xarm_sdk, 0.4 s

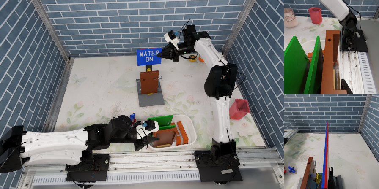R 468 -60 261, -8 98 -20, 100 7 -2, 4. L 62 -14 176, 10 -90 -42, -99 -11 0, 24. Camera -179 35 836, 57 0 -82, -3 -100 -2
right.set_servo_cartesian([467.6, -60.2, 260.7, -174.0, -78.2, 88.4])
right.set_gripper_position(34)
left.set_servo_cartesian([62.4, -14.0, 175.9, -179.9, -65.3, -83.7])
left.set_gripper_position(219)

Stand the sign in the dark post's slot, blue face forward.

right.set_servo_cartesian([470.3, -59.6, 257.9, -180.9, -78.1, 94.9])
right.set_gripper_position(0)
left.set_servo_cartesian([62.2, -13.0, 173.7, -180.1, -64.8, -83.6])
left.set_gripper_position(0)
